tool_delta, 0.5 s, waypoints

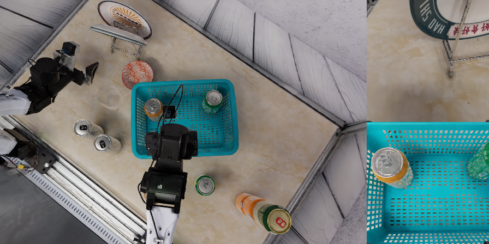R -34 736 102, -1 81 58, 100 -1 3, 84. L -360 876 395, 41 48 77, 87 6 -50, 88. Camera 960, 0 98 18, 100 0 0

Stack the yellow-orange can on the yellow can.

R511438630515499480501 L500500500500500500500
